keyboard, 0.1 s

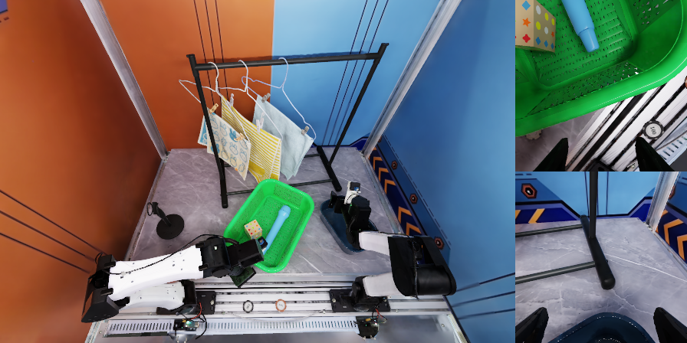R 371 768 512, 13 32 94, 99 -1 -14, 93. L -52 757 217, 19 95 23, 60 7 -79, 62. Camera 877, 0 77 64, 100 0 0

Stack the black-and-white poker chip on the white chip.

L> d2 f6 s15 e2 l1
